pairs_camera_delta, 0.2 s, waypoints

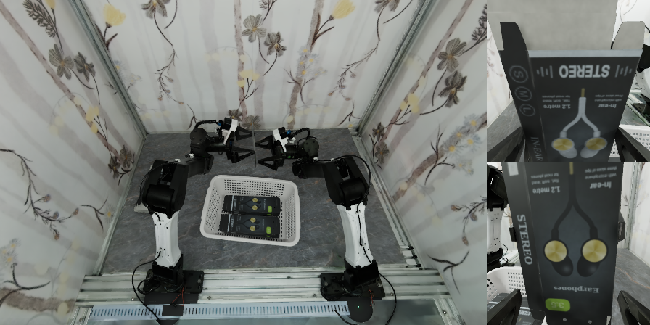R 62 -39 890, -99 3 -13, -11 -72 68, 94. L 26 -72 841, 99 -4 -9, -3 78 -63, 90. Camera 883, -2 -61 -79

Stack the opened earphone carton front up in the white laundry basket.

R: position x=-2 y=+1 z=-3 rotation rx=+0.2 ry=-0.2 rz=-0.2 grip=+1 | L: position x=+0 y=+1 z=-1 rotation rx=-0.5 ry=+0.0 rz=+0.0 grip=-3
